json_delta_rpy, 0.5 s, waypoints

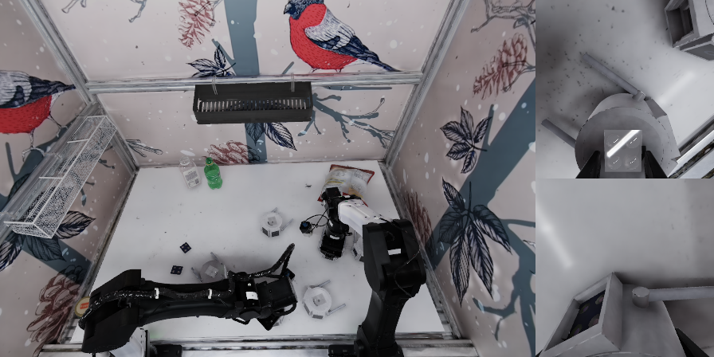R 329 -258 30, -1 -1 -100, 94 -34 -1, 78. L 121 -42 66, 20 -19 -96, -70 -72 0, 34. Camera -97 -62 895, 65 2 -76, 0 -100 -3

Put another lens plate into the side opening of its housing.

{"right": {"grip": 0.69}, "left": {"position": {"x": 0.3, "y": -0.1, "z": -6.2}, "grip": 0.37}}
